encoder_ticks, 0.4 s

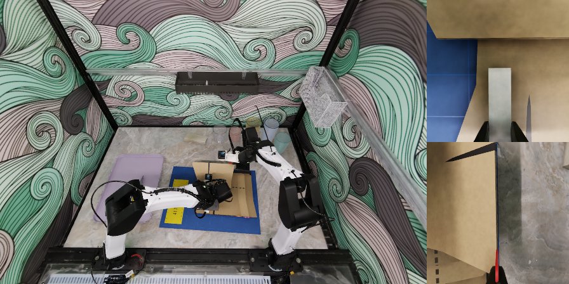R joints 14 99 75 -42 -18 -73, 380 -155 134, 31 40 -86, 95 -6 32, 2. L joints -64 114 78 -45 -20 -60, 225 -34 47, 39 0 -92, -5 -100 -2, 18. Camera -127 -68 887, 65 1 -76, 1 -100 0
2212,3176,2903,1569,1842,1222,2,1322,3346,2941,1541,1818,1366,18

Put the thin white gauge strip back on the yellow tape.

2227,3109,2871,1543,1853,1233,0,1391,3163,2790,1556,1825,1442,12
